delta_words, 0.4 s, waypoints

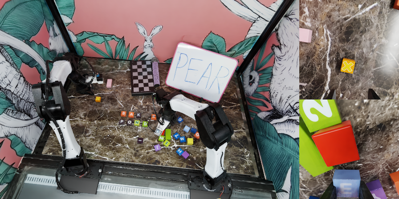R 107 892 415, -1 100 2, -86 -1 52, 28. L -311 811 571, 34 94 5, 17 -1 -99, 40. Camera 920, 2 84 54, 100 -2 0

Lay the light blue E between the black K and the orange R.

R right 2 up 27 near 3 tipaway 3 tipleft 3 close 28 L right 0 tipaway 0 open 1
